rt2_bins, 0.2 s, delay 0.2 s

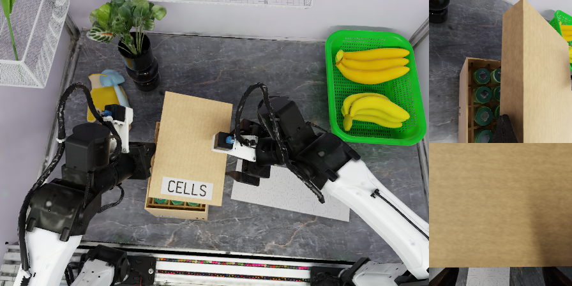R 264 23 222, 14 68 -72, 99 -7 13, 88. L 256 202 254, 61 -41 -68, -9 -89 45, 0. Camera 43 53 901, 34 2 -94, 6 -100 0

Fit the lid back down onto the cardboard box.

0 121 127 121 125 130 130 7 122 129 125 128 125 128 255
